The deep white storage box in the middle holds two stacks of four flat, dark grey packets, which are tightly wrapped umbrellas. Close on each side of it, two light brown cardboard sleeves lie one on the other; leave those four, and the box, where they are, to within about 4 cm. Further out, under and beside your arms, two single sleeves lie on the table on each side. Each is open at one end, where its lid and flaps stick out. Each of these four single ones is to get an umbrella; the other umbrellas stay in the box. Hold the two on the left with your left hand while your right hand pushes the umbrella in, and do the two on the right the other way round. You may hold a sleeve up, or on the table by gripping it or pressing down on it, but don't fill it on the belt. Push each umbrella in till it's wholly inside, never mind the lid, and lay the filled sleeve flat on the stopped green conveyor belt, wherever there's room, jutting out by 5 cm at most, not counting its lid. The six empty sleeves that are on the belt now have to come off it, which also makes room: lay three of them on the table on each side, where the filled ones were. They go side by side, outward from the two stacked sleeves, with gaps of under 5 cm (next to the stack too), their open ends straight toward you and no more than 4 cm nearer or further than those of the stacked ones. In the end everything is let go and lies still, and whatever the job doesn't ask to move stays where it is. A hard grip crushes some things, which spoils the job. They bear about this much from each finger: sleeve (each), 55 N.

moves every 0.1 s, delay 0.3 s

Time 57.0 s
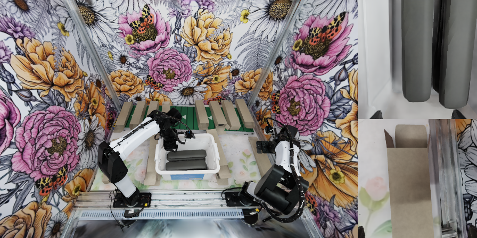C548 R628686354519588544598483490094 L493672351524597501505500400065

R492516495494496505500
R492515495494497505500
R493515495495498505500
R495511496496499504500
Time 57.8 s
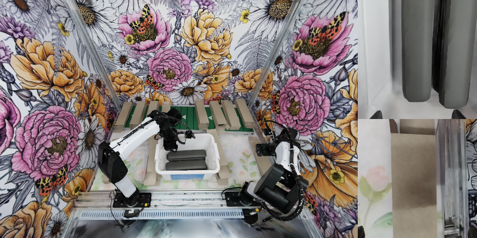C548 R627690352515590540599486495094 L493672351524597501505500400065

R502505495501499500500 L508507504502500496500
R503510489503498499500 L515514508504501491500
R505517482504498498500 L517528508504502490500
R508517480505498496500 L515537505504502490500
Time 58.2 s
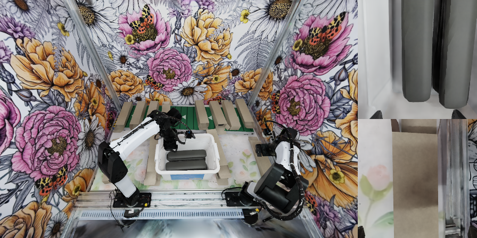C548 R626690352514590540599486496094 L493672352525597501505500400065

R510518487505498495500 L511538504504502491500
R511521493505498494500 L509537503504501492500
R511525499504498495500 L505533504503501495500
R511527502503499495500 L502531503503500497500
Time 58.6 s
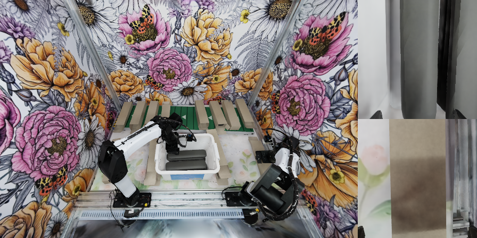C548 R627699343513591540599488495094 L496685352529596500504499400065

R510523504502499497500 L500525502502500498500
R507520503502500497500 L498525499501500500500
R506511503502500498500 L498517499
R505505502 L497512499
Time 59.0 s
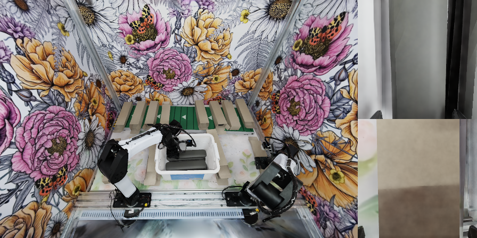C548 R627710341512591539599488496094 L496695352531595501504499400065

R506498504502500498494 L498507499500500500496
R506496504502500498494 L498505499500500501495
R504496504501500498490 L498505499
R504496503501500498493 L498505499
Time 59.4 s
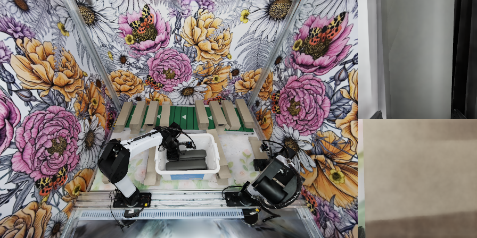C548 R628713341513591539599488496092 L496698352531595501504500400065

R504496503 L498505499
R505496503 L498504499
R505496503501501498494 L498504499500500501492
R505496503501501498494 L498504499500500501492
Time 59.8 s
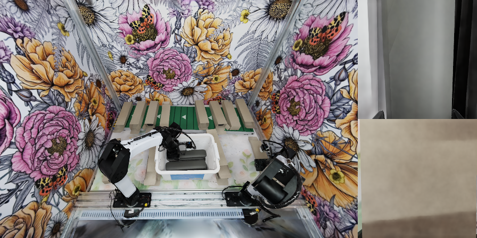C548 R628713341513591539599488496083 L496698352531595501504500400061

R504496502501501498487 L498504499500500501484
R503497502501501499487 L498504499500500501484
R503497501501501499487 L498503499500500501484
R502498501501501499487 L498503499500500501484
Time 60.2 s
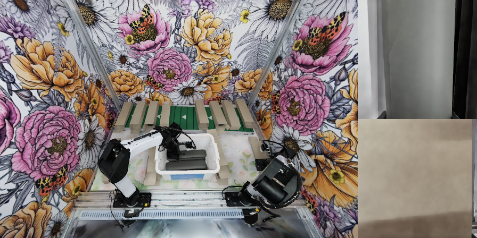C548 R628713341514591540599487496073 L496698352531595501504500400049

R502498501501500499494 L498503499500500501492
R502498501501500499494 L498503499500500501492
R499492497500500501494 L494491495498500502492
R495486494499500503504 L490480490496500504490
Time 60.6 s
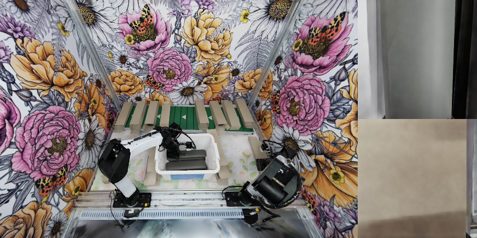C548 R629713341514591540599487496070 L496698352531595501504500400046

R492477491498499504500 L489464489496500504490
R487473488497499506500 L489449488496500504490
R484466489496496506500 L493439492497501502490
R481460491496494506500 L497433494
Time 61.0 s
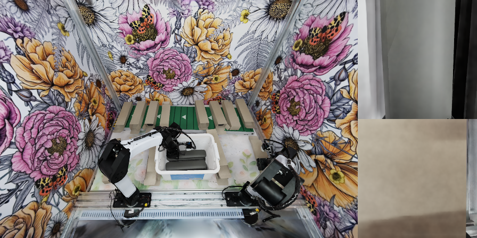C548 R629708341515590540599486495070 L494697350528596498504497400046

R477458500497486506500 L498434497500500499490
R473459508498478505500 L497438499501499499490
R466465516498468505500 L496447510503495499490
R461471520497460504500 L496455520505492499490
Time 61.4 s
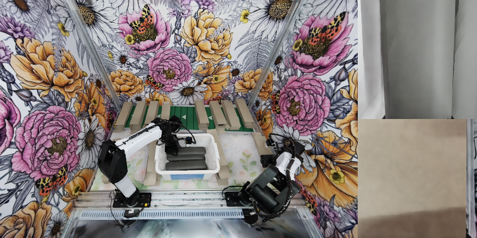C548 R629693340515590541599485497070 L494680351526597498505497400046

R459475521497456503500 L495467531506488499490
R458476521497454503500 L496474537508486498490
R459475520498454502500 L499479531507488497490
R459475519498454502500 L502481524506491497490
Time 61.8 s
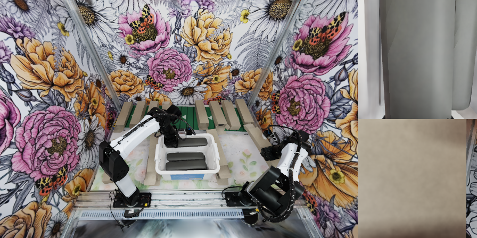C548 R622680348502590543594484530070 L494667357527596505510502400046

R460475517498454503500 L505482514504495496490
R460476515497454503500 L505483507503497495490
R463477514497455502500 L503485503502498495490
R464479513497455501500 L502485502502498495490
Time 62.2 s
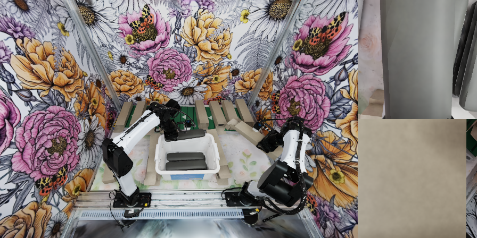C548 R613670358486590541571481568070 L494665364525596511518506402046

R467484510497460501500 L502485502502498496490
R470489508497465500500 L503485502502498496490
R475497503496475501500 L503485501502499496490
R480501501496484502500 L503487501502499496490
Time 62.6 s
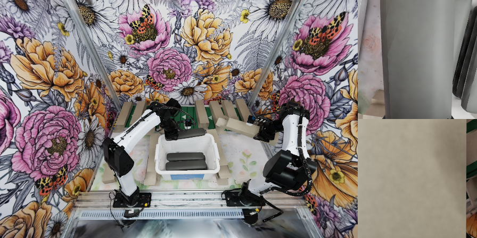C548 R605660368474591534535476591070 L494665365525596511519506402046

R486504496496491503500 L502491500501499497490
R491505495496495503500 L501494499
R493505494496496503500 L501495499
R493505494496497503500 L501496499
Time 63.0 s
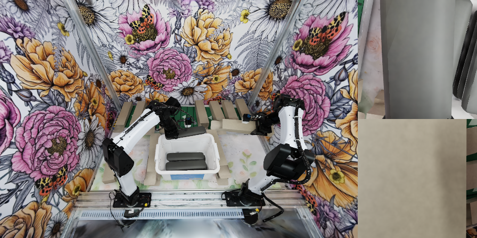C548 R601658371471591529517475595070 L494663365526596512520507402046

R493505494495497503500 L500497499
R493505494495497503500 L500497499
R494504495496498503500 L500497499
R496503497497499503500 L500497499
